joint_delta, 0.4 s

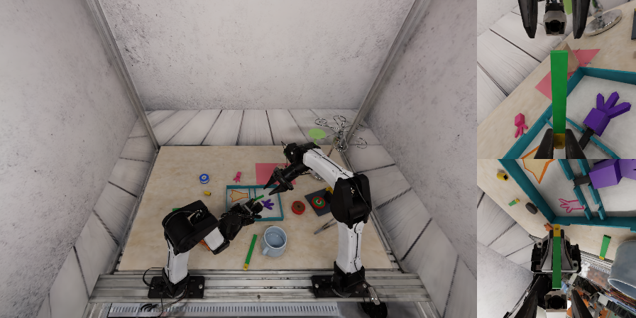R joints 19 119 104 -80 -53 40, 326 -56 168, -30 73 -61, -51 -66 -55, 33. L joints -50 109 24 75 -17 30, 310 13 96, 83 -53 -16, -52 -66 -54, 9. Camera -144 76 886, 67 0 -74, 0 -100 0

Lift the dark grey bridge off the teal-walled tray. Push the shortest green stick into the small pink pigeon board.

R529476430599502566499 L500500500500500500491
